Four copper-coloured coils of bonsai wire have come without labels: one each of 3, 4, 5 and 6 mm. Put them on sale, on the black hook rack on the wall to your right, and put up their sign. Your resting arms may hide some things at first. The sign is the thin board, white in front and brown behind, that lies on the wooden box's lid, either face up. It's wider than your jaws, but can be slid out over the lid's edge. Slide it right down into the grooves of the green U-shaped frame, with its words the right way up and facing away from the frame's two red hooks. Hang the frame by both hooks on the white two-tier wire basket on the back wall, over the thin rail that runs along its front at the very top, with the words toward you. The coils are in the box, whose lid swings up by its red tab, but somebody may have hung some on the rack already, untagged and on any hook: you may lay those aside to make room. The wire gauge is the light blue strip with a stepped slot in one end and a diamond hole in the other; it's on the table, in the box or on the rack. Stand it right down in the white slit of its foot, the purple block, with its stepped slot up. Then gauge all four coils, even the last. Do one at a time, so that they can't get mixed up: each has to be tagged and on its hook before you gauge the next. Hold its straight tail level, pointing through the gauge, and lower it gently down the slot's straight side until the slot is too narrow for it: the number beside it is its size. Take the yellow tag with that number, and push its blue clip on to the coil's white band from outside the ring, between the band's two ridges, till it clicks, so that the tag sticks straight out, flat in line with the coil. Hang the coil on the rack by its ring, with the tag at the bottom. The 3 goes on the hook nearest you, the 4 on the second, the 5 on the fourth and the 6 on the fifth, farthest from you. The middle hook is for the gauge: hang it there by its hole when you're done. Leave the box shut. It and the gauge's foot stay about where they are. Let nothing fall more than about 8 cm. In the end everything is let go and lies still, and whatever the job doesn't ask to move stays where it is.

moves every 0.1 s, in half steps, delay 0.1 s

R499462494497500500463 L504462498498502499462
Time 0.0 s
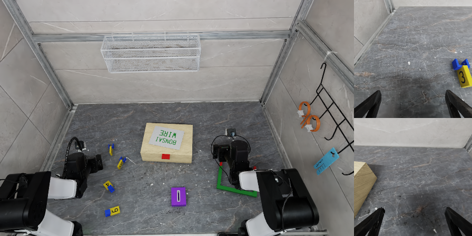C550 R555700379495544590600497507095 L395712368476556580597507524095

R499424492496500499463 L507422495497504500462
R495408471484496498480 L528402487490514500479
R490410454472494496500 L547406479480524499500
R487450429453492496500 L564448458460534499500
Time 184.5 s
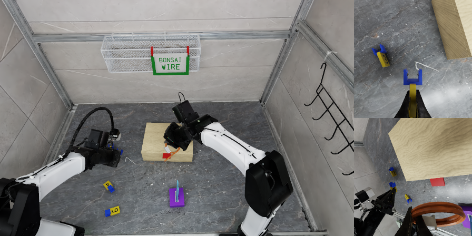C550 R489678365445579527572561467007 L432703364514587548596500472007

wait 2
L523492487494510488493
L546478478487518477493
L568466469482526465493
L579454468478532460493
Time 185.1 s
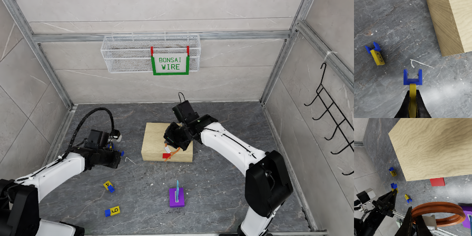C550 R489678365445579527572561467007 L436703360522588542594491468007

L584450467479534455493
L587452461476536456493
L586458456475538455493
L586460456472538455493
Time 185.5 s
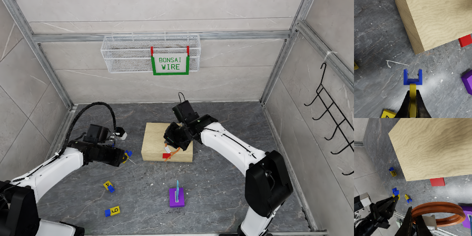C550 R489678365445579527572561467007 L447695357545584531585470458007

L590462454472540455493
L591462452470540454493
L591458452472540452493
L590454451472538452493
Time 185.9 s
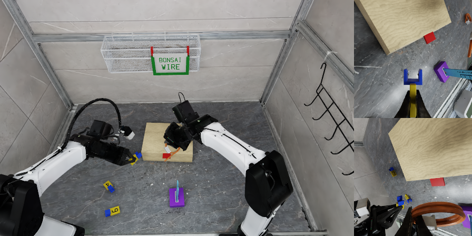C550 R489678365445579527572561467007 L458690351564576512570449450007

L587452451472538452493
L583452453473536453493
L564462464480528461493
L556468481484522469493
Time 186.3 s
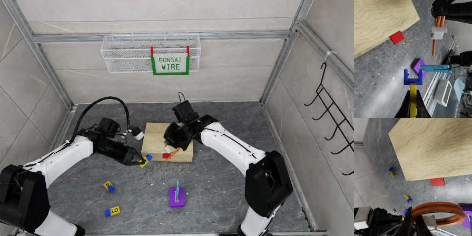C550 R489678365445579527572561467007 L469685346577563494551432448007

L551474494487516477493
L547476504489514481493
L541482507491510485493
L534486509492506488493
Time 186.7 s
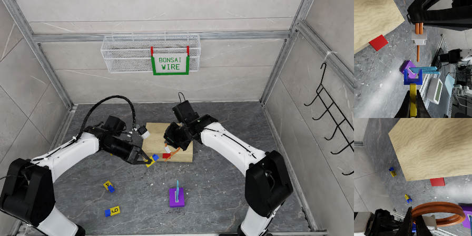C550 R489678365445579527572561467007 L475683346581558488544428447007

L528490510492504488493
L527490511493504489493
L528490512495504491493
L528488512495504491493
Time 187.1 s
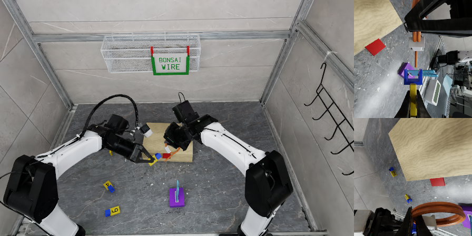C550 R489678365445579527572561467007 L477683347581557487543426448007

L528490512496504492493
L523492510496504492493
L518494506496504492493
L515494504495504493493
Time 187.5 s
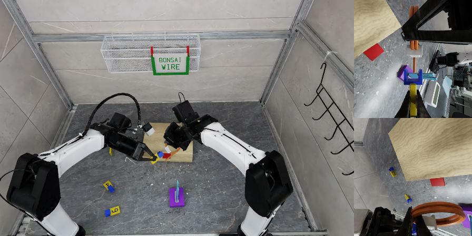C550 R489678365445579527572561467007 L479682348582556487543426448007

L513494503495504493493
L513494503495504493493
L513496503495504493493
L511496499495504493493
